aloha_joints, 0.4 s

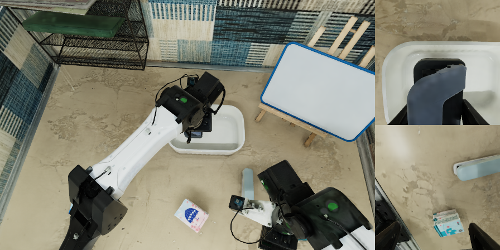R joints 30 77 65 -76 1 -45, 195 -198 134, 1 1 -100, 96 -26 1, 91. L joints -36 141 140 -70 -10 -36, 464 8 105, 35 -5 -94, 2 -100 6, 56. Camera 145 -3 762, 42 4 -91, 8 -100 -1
[-0.631, 2.453, 2.449, -1.227, -0.181, -0.627, 0.60, 0.531, 1.347, 1.137, -1.328, 0.014, -0.781, 0.98]

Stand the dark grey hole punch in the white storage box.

[-0.632, 2.533, 2.444, -1.221, -0.206, -0.636, 0.16, 0.531, 1.347, 1.137, -1.328, 0.014, -0.781, 0.99]
